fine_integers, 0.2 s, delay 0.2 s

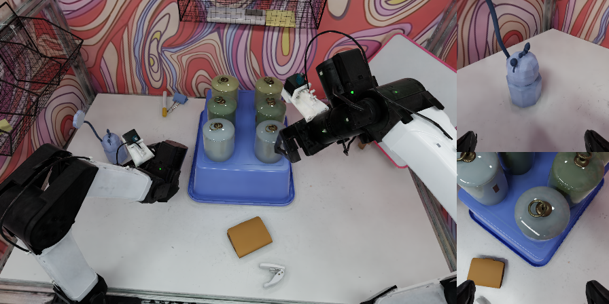R 306 -124 276, 45 35 -82, 61 -79 1, 93. L 371 292 93, 65 69 -32, 72 -69 -1, 89. Camera -123 -3 736, 64 4 -77, 6 -100 0
30553,-12392,27598,-26756,-9187,-8434,9302,37133,29171,9339,-20538,-8728,-14679,8899

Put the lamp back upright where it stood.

30555,-12389,27601,-26748,-9200,-8436,9360,38890,31577,7012,-19396,-9060,-14750,8818
